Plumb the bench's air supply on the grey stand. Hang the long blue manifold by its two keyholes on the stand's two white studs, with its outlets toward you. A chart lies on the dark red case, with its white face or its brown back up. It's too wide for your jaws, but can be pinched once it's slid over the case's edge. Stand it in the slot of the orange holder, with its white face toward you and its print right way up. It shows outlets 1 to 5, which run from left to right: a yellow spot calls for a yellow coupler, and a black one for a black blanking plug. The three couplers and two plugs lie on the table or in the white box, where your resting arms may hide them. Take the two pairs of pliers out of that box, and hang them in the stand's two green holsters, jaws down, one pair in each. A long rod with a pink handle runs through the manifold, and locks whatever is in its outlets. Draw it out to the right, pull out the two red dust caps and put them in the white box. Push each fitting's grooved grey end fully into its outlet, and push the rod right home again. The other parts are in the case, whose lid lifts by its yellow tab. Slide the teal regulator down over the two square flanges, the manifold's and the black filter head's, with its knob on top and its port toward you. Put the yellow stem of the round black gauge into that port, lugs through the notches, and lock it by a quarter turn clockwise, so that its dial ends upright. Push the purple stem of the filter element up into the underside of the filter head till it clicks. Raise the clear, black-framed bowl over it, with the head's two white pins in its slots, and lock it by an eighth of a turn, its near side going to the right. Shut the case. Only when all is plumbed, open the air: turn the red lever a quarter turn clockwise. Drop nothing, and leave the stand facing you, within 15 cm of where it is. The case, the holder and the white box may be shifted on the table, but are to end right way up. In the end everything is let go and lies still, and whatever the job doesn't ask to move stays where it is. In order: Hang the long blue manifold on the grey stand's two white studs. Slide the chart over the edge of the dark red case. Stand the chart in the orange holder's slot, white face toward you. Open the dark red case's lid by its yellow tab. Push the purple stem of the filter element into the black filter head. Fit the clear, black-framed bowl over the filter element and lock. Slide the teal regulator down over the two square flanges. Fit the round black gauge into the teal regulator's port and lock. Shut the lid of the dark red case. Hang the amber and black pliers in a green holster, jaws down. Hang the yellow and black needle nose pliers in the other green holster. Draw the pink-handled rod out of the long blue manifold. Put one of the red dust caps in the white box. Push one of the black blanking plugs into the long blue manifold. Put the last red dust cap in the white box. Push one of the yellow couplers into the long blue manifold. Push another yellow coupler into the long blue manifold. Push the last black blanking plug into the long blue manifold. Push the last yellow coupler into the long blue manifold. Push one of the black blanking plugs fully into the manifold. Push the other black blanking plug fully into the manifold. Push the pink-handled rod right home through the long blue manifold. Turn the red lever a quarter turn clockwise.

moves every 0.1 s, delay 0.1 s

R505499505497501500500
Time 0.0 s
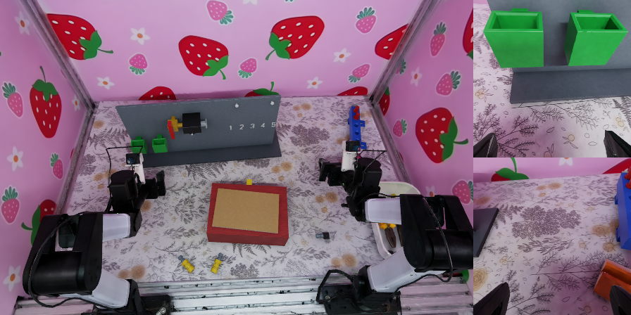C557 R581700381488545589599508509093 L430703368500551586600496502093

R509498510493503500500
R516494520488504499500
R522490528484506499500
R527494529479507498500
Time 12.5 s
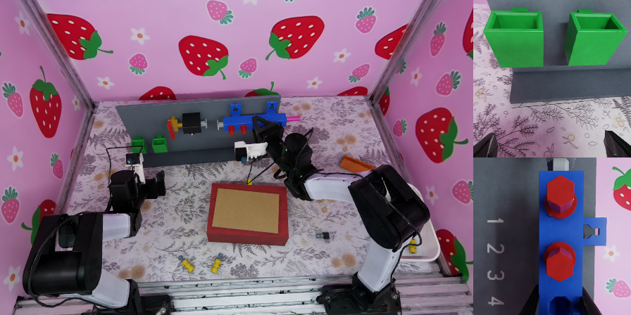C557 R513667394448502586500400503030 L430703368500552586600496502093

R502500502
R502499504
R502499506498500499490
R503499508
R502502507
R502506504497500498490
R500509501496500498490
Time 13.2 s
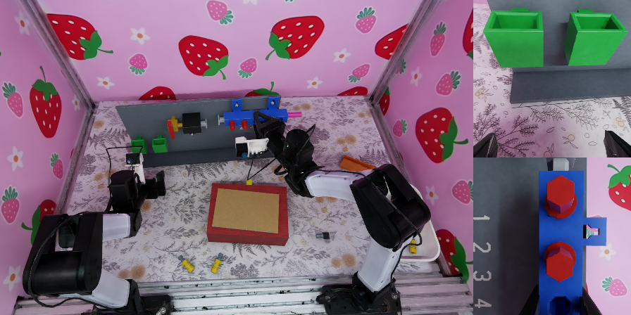C557 R514664396449500586501400501030 L430703368500552586600496502093

R500510500496500498490
R500509500496500498490
R500509500497500498490
R500508500497500499490
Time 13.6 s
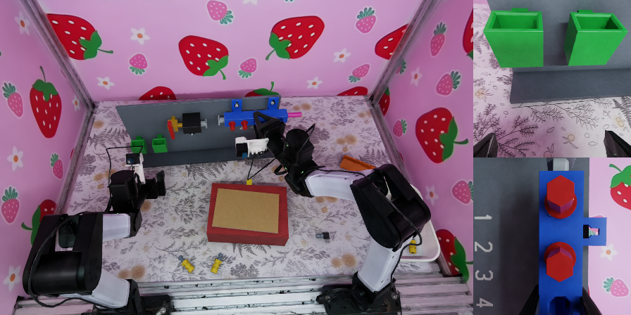C557 R514665396449502586500400503030 L430703368500552586600496502093

R500505501
R500503501
R500502500
hold
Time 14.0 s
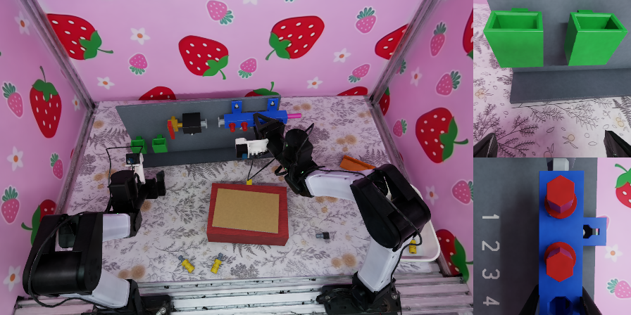C557 R514666396449504586499400504030 L430703368500552586600496502093

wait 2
R500500502
R500500504
R500500506
R501502507
R500506505
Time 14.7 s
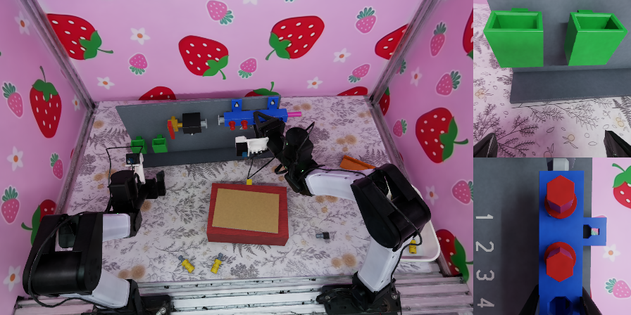C557 R514664397448502586500400503030 L430703368500552586600496502093

R500509504
R500509504
R500509504
R500509504
R500509504
R500509504
R500509503
R501509503
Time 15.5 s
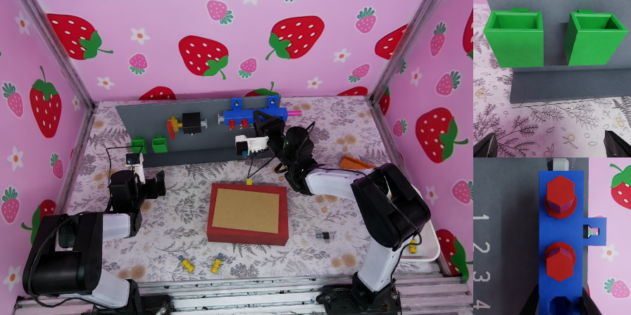C557 R514664397448502586500400503030 L430703368500552586600496502093

R501509503
R501509503
R501509503
R501509503
R500508504
R500507504
R501507504
R501507504
R501507504
R500507504
R501507504
R501507504
R500507504
R501507504
R500507504
R500507504
R501507504
R501507504
R501507504
R500507502
R500508500
R500507495
R500508490
R501508485
R503508480
R504507477
R503498476
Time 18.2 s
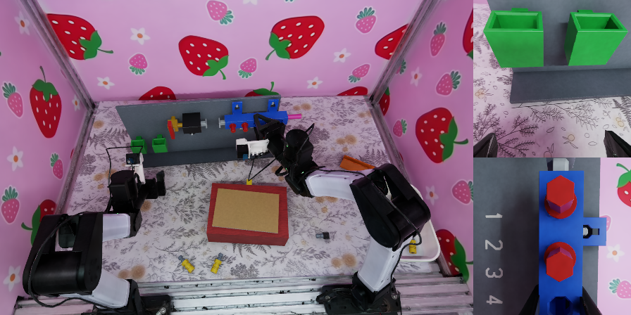C557 R515669394449507585498400507030 L430703368500552586600496502093

R502489479
R503486483503500502490
R503487487503500502490
R503490489503501502490
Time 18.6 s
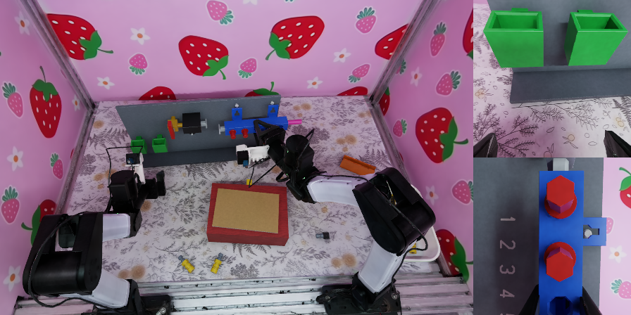C557 R515668391448507585498400507030 L430703368500552586600496502093

R503492490503501501490
R503492490503501501490
R503491495503501501490
R502490499503501502490
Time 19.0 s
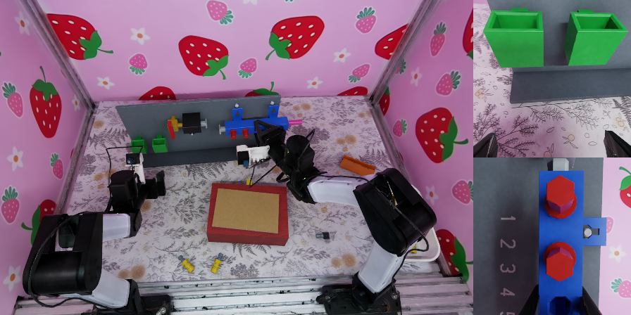C557 R515669391448507585498400507030 L430703368500552586600496502093

R502490502503501502490
R502490503503501502490
R501490506503500502490
R500490508503500502490
R499490510503500501490
R499494510
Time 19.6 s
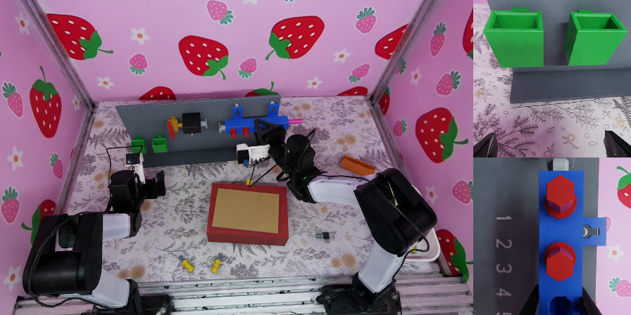C557 R515666392449505586499400505030 L430703368500552586600496502093

R499499508
R498504505
R498505503
R499504502
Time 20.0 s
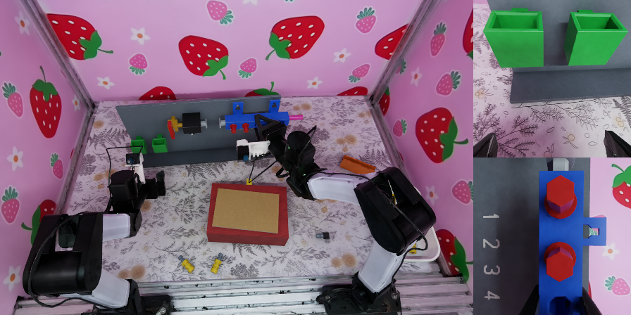C557 R515665394449503586500400504030 L430703368500552586600496502093

R499503502
R499503502
R499503502
R499502502
hold
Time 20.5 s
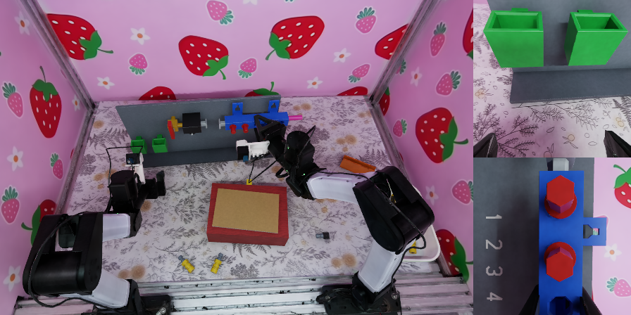C557 R515666394449504586499400505030 L430703368500552586600496502093

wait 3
R500499503
R500500506
R500500507
R500502504
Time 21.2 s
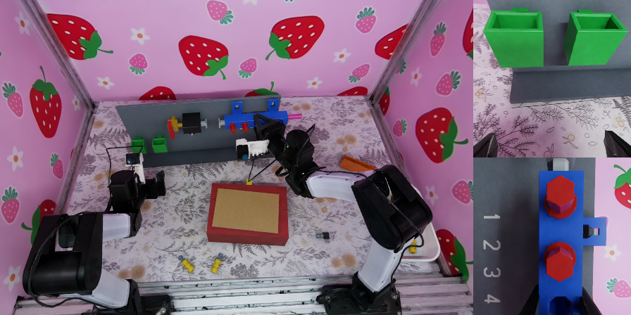C557 R515666396449504586499400504030 L430703368500552586600496502093

R500502501
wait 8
R499501502
R499501503
R499501505
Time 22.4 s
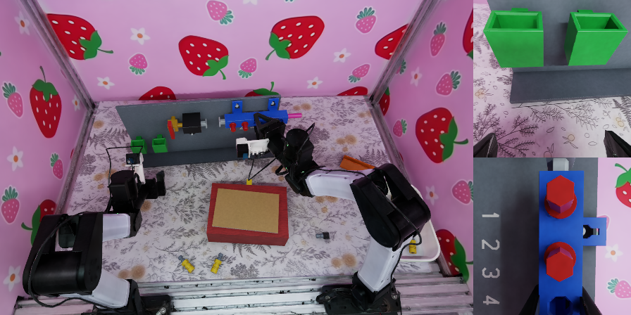C557 R514667396448504586499400504030 L430703368500552586600496502093

R499499506
R500498505
R500498503
hold
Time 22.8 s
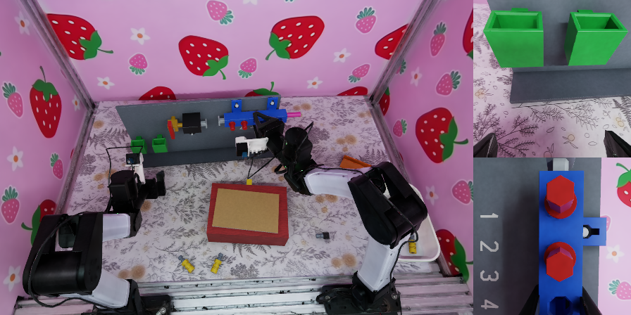C557 R514667398448504586499400504030 L430703368500552586600496502093

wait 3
R500500502
R500501503
R500502504
R500505503
